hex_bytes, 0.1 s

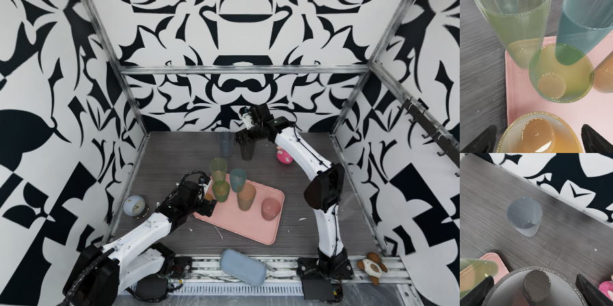R 72 655 635, -37 74 56, 83 -1 55, 82. L -100 795 399, 35 70 62, 87 0 -49, 90. Camera 896, 0 78 63, 100 0 0

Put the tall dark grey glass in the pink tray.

8187E37A580F80B7F72C38338017CA8008167FF001
